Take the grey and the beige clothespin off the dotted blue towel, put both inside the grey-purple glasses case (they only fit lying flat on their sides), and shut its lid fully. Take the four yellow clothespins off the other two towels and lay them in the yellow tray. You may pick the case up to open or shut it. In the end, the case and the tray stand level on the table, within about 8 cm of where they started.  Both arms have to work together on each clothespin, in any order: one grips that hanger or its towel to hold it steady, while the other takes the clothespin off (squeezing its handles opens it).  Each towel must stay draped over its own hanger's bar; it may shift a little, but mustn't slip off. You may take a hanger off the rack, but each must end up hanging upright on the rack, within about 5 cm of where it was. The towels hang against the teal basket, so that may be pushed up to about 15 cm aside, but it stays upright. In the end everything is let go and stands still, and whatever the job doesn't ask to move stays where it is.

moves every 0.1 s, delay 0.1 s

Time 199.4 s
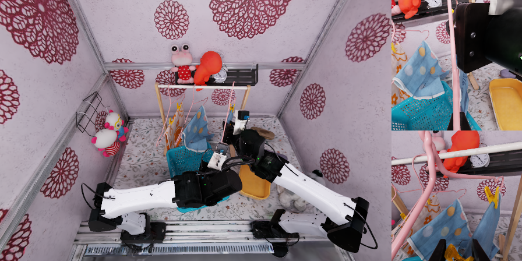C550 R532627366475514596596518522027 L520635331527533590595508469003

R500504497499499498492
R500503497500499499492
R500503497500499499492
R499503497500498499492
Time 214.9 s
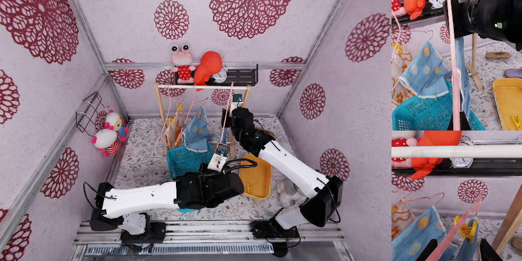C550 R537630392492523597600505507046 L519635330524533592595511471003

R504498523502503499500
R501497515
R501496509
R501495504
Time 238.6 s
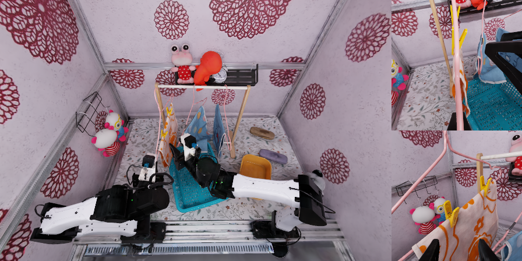C550 R476630344440494580579517560042 L460639326509525596598513487003

R479497519489503506500
R482501520491502504500
R485507522493501501500
R487509526495502499500
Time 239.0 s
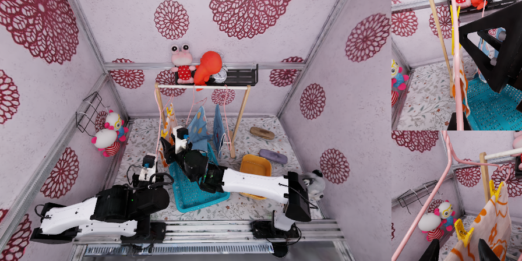C550 R469626348442496581578526557042 L461640326509525596598513487003

R489508525497501499500
R489508522
R493507513
R496506508
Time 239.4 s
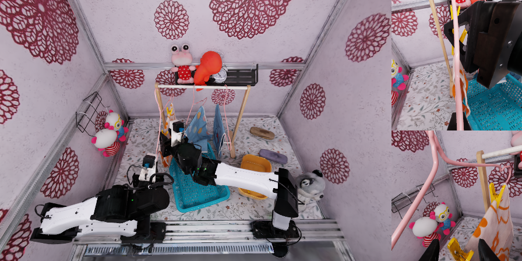C550 R466627356445497583580527554042 L461640326509525596598513487003

R498505503
R498504502
R499504503
R499505503
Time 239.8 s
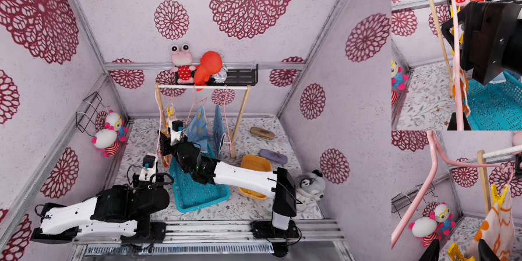C550 R465627356444497583579527555042 L461640326509525596598513487003

R499505503
R499504502
R499503501
hold
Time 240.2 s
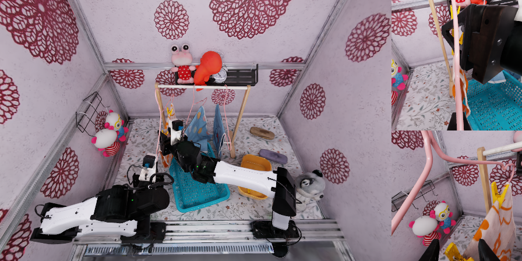C550 R465628357443499582579527555042 L461640326509525596598513487003

hold
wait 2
R505502503498505500496
R510504506497508500500
R510505505496510500495
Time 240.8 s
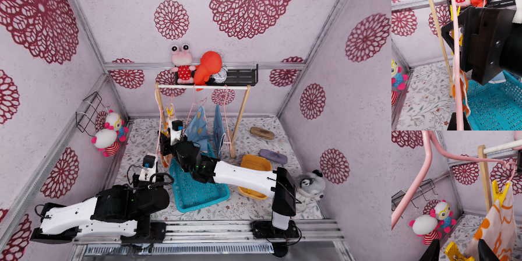C550 R465628357444500583580528554039 L461640326509525596598513487003

R509505503495511500500
R506504500495512501500
R505504499495512501500
R504504497496511500500
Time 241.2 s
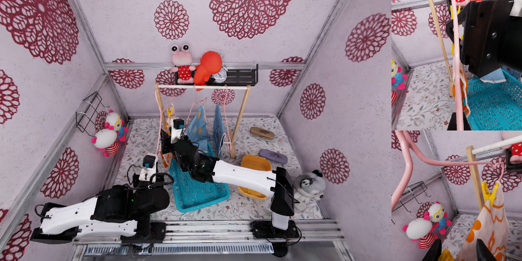C550 R467628359451502587583531546037 L461640326510526596598513487003

R503504496496510500500
R502502496497508500495
R501501496498506500495
R502502497498505500495
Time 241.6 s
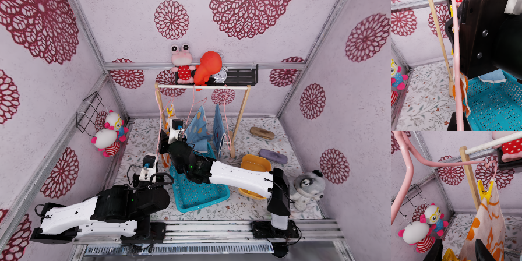C550 R467628358457504590586534539034 L461640326510526596598513487003

R502503497499504499500
R502503497
R501503497
R501503497
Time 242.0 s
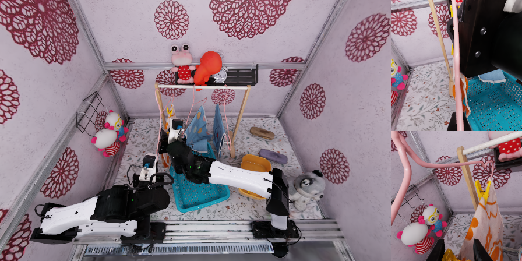C550 R467628358459505591586534537031 L461640326510526596598513487003

R500503497
R501503497500501499495
R501502497500501499495
R501502497500500500492
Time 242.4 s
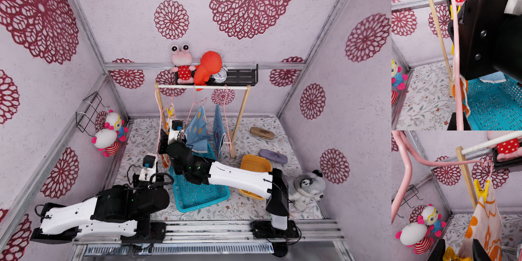C550 R467628357460505592587534536029 L461640326510526596598513487003

R501502497500500500492
R500503497500500499492
R500503497500499499492
R500503498500499500492
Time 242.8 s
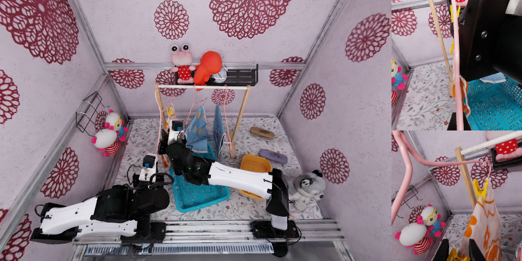C550 R467628357461505592587534535020 L461640326510526596598513487003

R500503498500499500492
R500502498500499500492
R500502498500499499493
R500502498500499499495
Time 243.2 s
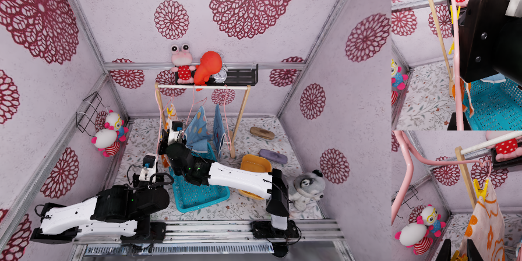C550 R467628357461505592587534535018 L461640326509526596598513487003

R500502498500499499495
R500501499500499499506
hold
hold
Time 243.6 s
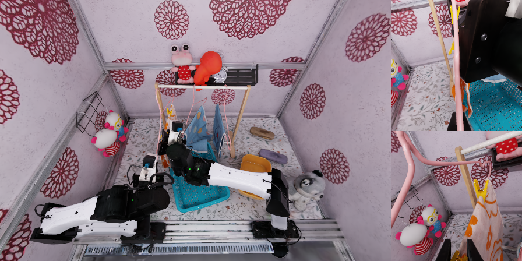C550 R467628357461504592587535535018 L461640326509526596598514487003

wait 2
R498498497503491497500
R496495495507483496500
R500494497507483496500
R503491501507486497500 L500498500
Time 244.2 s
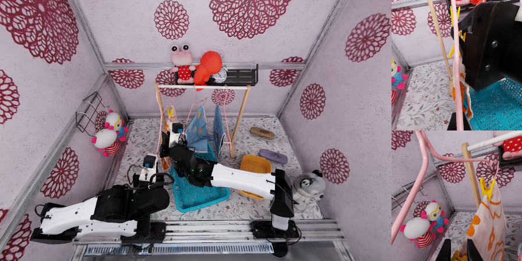C550 R467629355453504588585531543018 L461640326510527596598513486003

R505486503505492498500 L499497500
R507482502503496499500 L499498500
R509477501 L497498501
R512471500 L497497501
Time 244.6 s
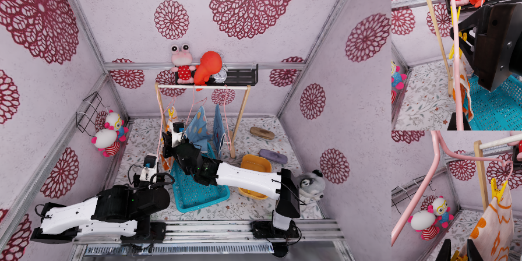C550 R467629354445504583581527552018 L462640325511527596598513486003

R514463500503501503500 L497497501
R515456499504501505500 L496498501
R515457500504502506500 L495498501
R515459500504502507500 L495499501
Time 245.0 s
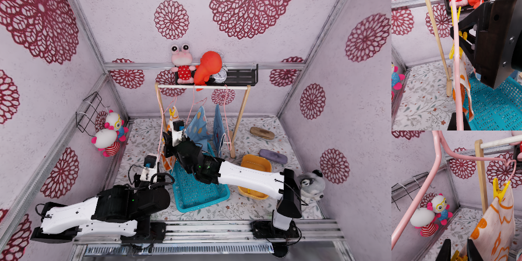C550 R468628354444507582581525553018 L462640325511526596598511485003

R513462501504502508500 L495499500
R513462501504502508500 L495499500
R513463501504502508500 L496499500
R513462501504503508500 L496499501
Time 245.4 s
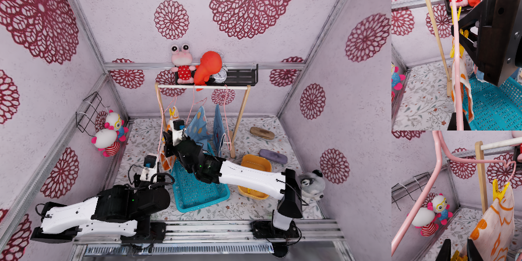C550 R468627354443507582581524554018 L462640325511526596598512485003

R513465500504503507500 L497499501
R510472501503503506500
R506485503502502504500 L505502498498503498498
R499499503 L509505498496504498498
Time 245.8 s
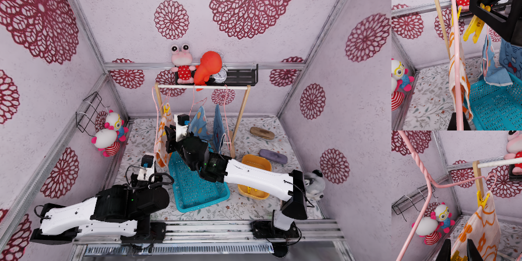C550 R472617353444500583580528553018 L459638326505523597598516491003

R496507503 L509505498496504498498
R496507503 L509505498496504498498
R496507503 L508504498497504498498
R496508503 L506503498497503499498
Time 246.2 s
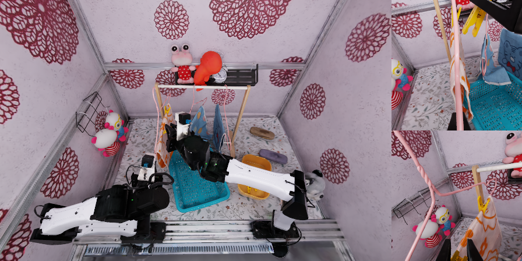C550 R472616353445499583580528553018 L459639326507524597598515490003

R496509503 L504502499
R496509503 L503501499
R496510502
R497507501
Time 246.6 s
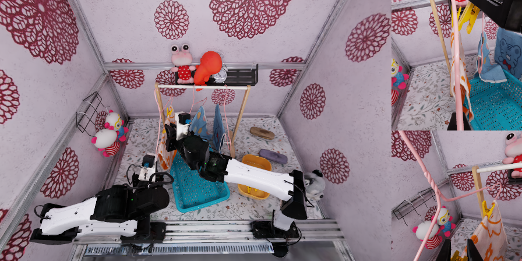C550 R472616354445499583580529553018 L460640326509526596598513487003

R499504500
R499503499
R500502499
hold
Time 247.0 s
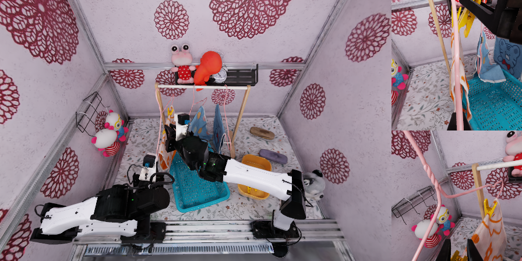C550 R471618354445499583580528553018 L461640326509526596598513487003

hold
hold
hold
hold
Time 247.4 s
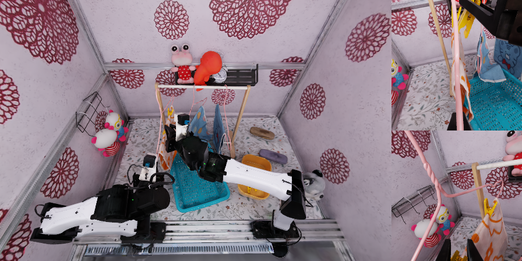C550 R471618354445500583580528553018 L461640326509526596598514487003

hold
hold
hold
R511501494
R522502488499501499500
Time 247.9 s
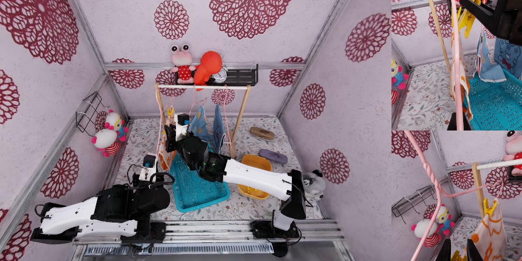C550 R471619354445500583580528553018 L461640326509526596598514487003

R538505478497499496500
R552497470497497495500
R564498469494496492500
R566505472491494488500
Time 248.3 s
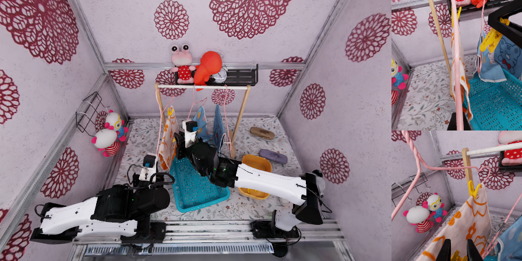C550 R483625349445508583582522552018 L461640326509526596598514487003

R568515478488493484500
R570528482485493480500
R572534484484492477500
R572535481483491477500
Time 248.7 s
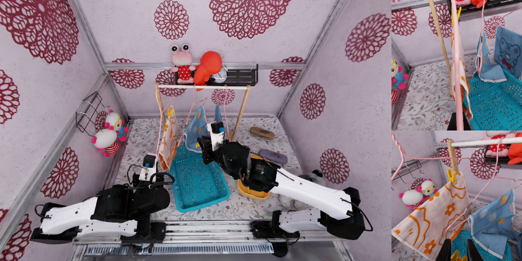C550 R506625343444522580583516554018 L461640326509526596598514487003

R571534479483490477500
R571535478483489477500
R570534480482491478500
R569531481482493480500
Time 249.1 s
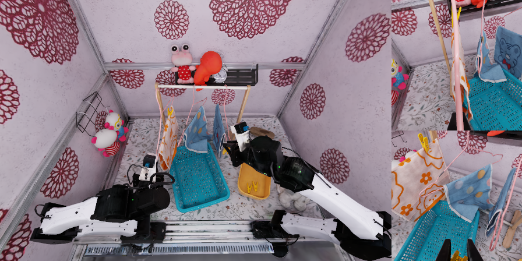C550 R531632341448544573584508554018 L461640326509526596598514487003

R565529485482498484500
R563528488482503487500
R556532493481509491500
R551535498480514493500
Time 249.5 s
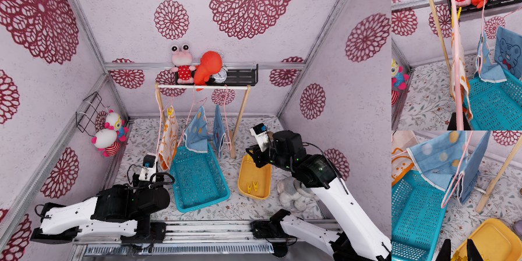C550 R555642342463565567589504545018 L461640326509526596598514487003

R540540502480517496500
R533548505478520497500
R527554506477522498500
R526554508478525499500
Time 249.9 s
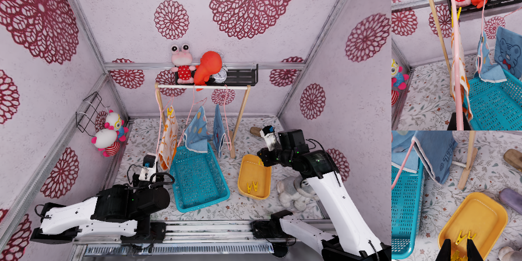C550 R569655344479579557596506526018 L461640326509526596598514487003

R527552510479528499500
R528551511480529498500
R527549516482529498500
R527548519484528498500
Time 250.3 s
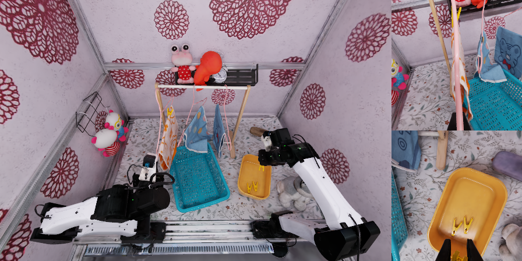C550 R577673347494592539600507499018 L461640326509526596598514487003

R524550521487525498500
R522552521489522498500
R517550519493516498500
R513547518497512498500
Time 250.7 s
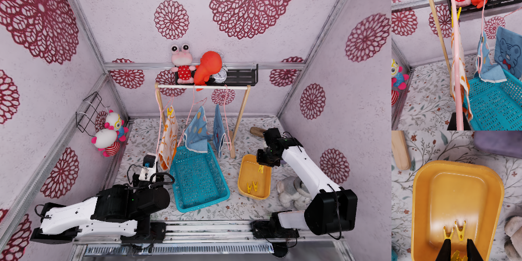C550 R584691353503597522597502476018 L461640326509526596598514487003

R510546513499508498500
R508547509499506498500
R507540507499504499500
R506532507500503499500
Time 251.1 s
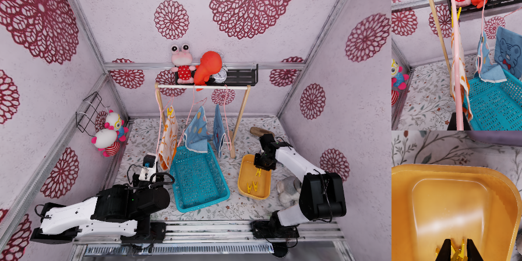C550 R587707354506599516595500469018 L461640326509526596598514487003

R505523506500503499500
R504519502499502499500
R504513500
R503507498
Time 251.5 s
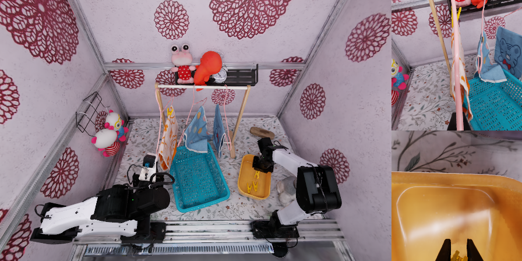C550 R588716356506599516595499468018 L461640326509526596598514487003

R503503498
R503502497
R503502496
R503503495498501499500
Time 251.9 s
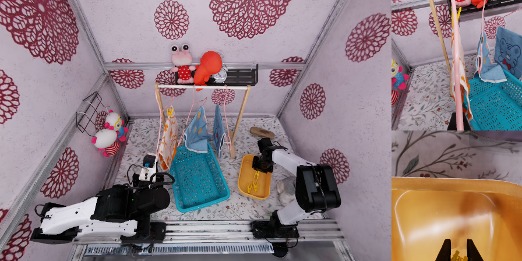C550 R588716356506598516595500468018 L461640326509526596598514487003

R502503495498501499500
R502502496
R502501498
hold
hold
